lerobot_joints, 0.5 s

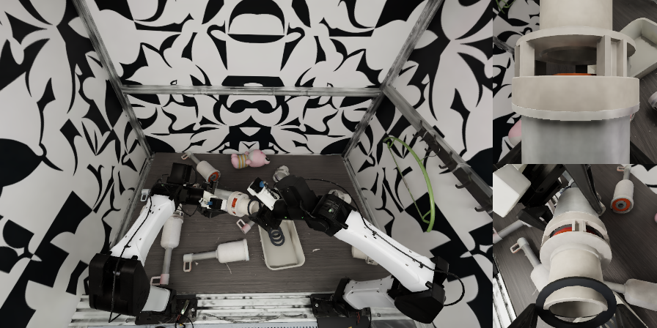R joints 50 78 84 -49 -7 -4, 233 -4 295, 39 61 -69, 84 -55 -2, 63. L joints -10 84 70 -44 58 97, 301 105 241, 12 -88 -46, -78 20 -60, 72. Camera -91 66 900, 65 -5 -76, -3 -100 4
{"right_j1.pos": 50.1, "right_j2.pos": 78.1, "right_j3.pos": 83.6, "right_j4.pos": -49.2, "right_j5.pos": -6.6, "right_j6.pos": -4.3, "right_grip.pos": 73, "left_j1.pos": -10.4, "left_j2.pos": 84.0, "left_j3.pos": 70.3, "left_j4.pos": -44.0, "left_j5.pos": 57.6, "left_j6.pos": 96.6, "left_grip.pos": 82}

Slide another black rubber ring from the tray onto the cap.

{"right_j1.pos": 47.5, "right_j2.pos": 72.3, "right_j3.pos": 69.8, "right_j4.pos": -33.0, "right_j5.pos": -12.8, "right_j6.pos": 9.7, "right_grip.pos": 61, "left_j1.pos": -10.4, "left_j2.pos": 84.4, "left_j3.pos": 70.6, "left_j4.pos": -43.9, "left_j5.pos": 57.3, "left_j6.pos": 96.9, "left_grip.pos": 66}
